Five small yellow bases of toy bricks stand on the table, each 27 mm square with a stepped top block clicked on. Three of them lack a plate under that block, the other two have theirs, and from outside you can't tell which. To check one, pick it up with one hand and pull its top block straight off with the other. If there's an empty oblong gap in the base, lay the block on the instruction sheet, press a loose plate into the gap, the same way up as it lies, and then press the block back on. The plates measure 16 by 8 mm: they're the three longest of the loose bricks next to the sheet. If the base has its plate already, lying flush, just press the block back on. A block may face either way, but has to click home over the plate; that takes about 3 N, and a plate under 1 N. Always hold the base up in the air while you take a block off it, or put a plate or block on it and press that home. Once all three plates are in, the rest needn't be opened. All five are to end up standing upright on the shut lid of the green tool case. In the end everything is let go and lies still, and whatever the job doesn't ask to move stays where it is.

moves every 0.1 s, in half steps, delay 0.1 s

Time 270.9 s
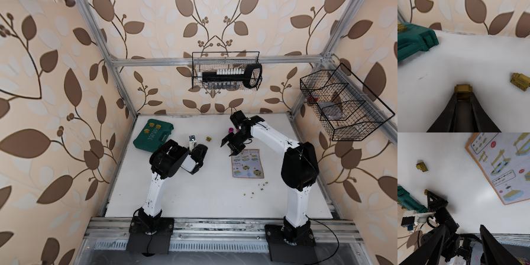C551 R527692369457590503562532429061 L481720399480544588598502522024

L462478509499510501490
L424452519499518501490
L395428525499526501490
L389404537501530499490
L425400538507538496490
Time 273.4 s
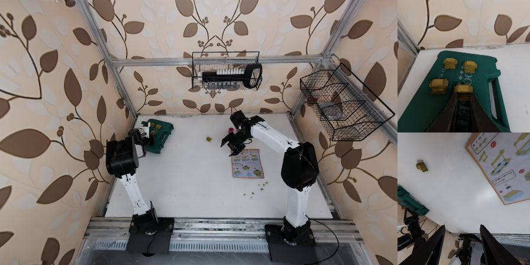C551 R527692369457590503562532429061 L419708415517545587598498482024

L518506499503510500490
L518506496501510499490
L518506496500510500522
L518506496500510500522
L518506496500510500519
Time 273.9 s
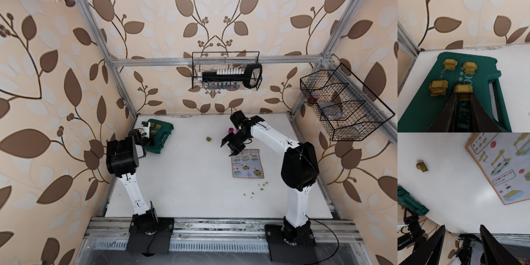C551 R527692369457590503562532429061 L419708416517545588598499482044

L517506495500508500500
L516504496500508500500
L513502496499506499500
L506488483
L497474470
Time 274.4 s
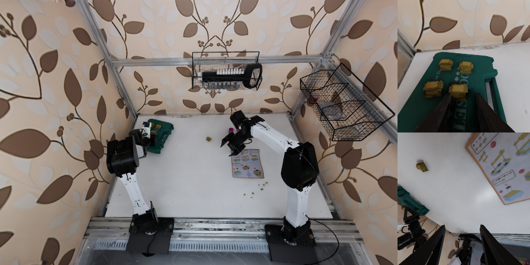C551 R527692369457590503562532429061 L421708415520544587598499478045

L513458452499502499500
L528442443499504499500
L552442462503506500500
L567448486507508502500
L583466501506510500500
